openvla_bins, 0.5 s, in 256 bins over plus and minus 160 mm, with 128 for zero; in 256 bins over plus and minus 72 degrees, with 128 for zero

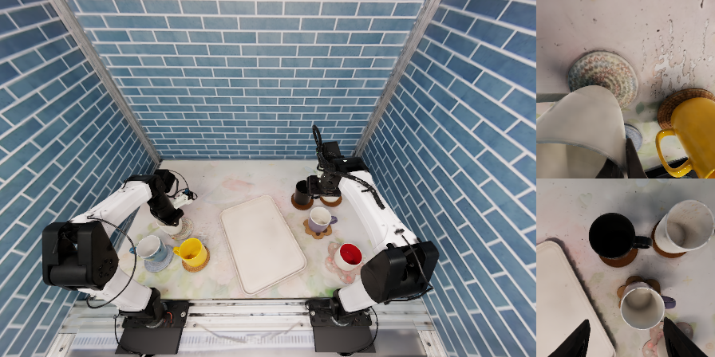R 191 47 713, 0 30 95, 100 4 -1, 63. L -369 178 749, -1 67 74, 87 37 -33, 6. Camera 801, 1 -64 -77

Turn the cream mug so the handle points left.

177 178 29 133 138 137 255 134 120 128 126 87 80 0
